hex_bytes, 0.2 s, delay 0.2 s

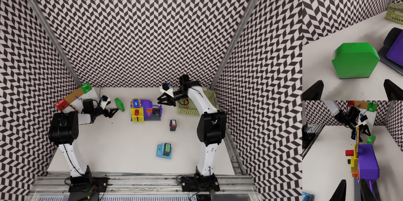R 49 638 515, -91 41 -2, -2 0 100, 24. L -286 802 600, 66 36 66, 72 -2 -70, 92. Camera 878, 0 78 63, 100 0 0

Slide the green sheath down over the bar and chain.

800800800800800800BEE81081E8AC864828805033
